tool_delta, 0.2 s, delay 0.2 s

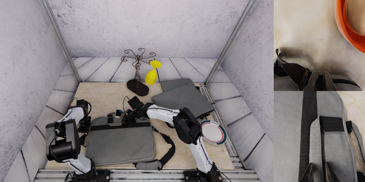R -84 813 438, -68 74 -4, -5 0 100, 19. L -328 832 395, -15 99 3, -9 -4 100, 11. Camera 876, 1 75 66, 100 -1 0

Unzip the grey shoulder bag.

R500501501500501501493 L500491503505500501489
